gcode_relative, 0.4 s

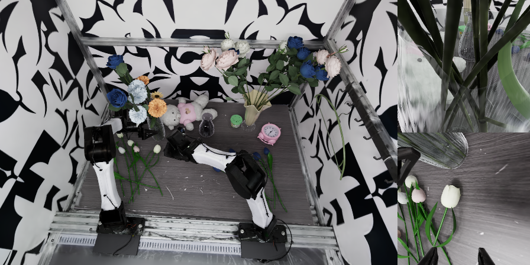R 330 127 99, 38 52 -76, 7 -84 -54, 37. L 479 222 97, 23 -95 -21, -97 -25 7, 81. Camera -164 -40 997, 56 3 -83, 5 -100 0

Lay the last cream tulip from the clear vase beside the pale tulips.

T1 G91 G1 X-24.9 Y-61.0 Z49.4 A-10.1 B-17.5 C14.6 S37.5
T2 G91 G1 X0.0 Y0.0 Z0.0 A0.0 B0.0 C0.0 S72.4
